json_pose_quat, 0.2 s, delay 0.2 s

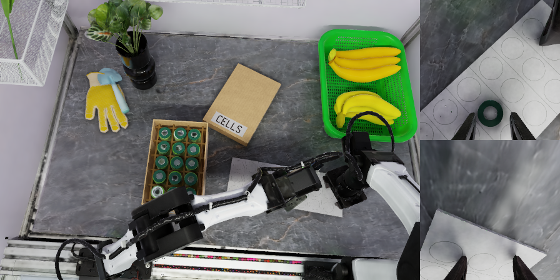R 218 -297 18, -9 0 -100, -91 -41 8, 49. L 232 -169 35, 31 -41 -86, -78 -62 1, 37. Camera 43 53 901, 34 2 -94, 6 -100 0
{"right": {"position": [0.218, -0.297, 0.018], "rotation": [0.023, 0.837, -0.545, -0.039], "gripper": 0.049}, "left": {"position": [0.232, -0.169, 0.035], "rotation": [0.120, 0.869, -0.417, 0.236], "gripper": 0.037}}

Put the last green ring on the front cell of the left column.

{"right": {"position": [0.213, -0.297, 0.016], "rotation": [0.029, 0.836, -0.545, -0.047], "gripper": 0.050}, "left": {"position": [0.233, -0.166, 0.023], "rotation": [0.111, 0.873, -0.416, 0.228], "gripper": 0.038}}
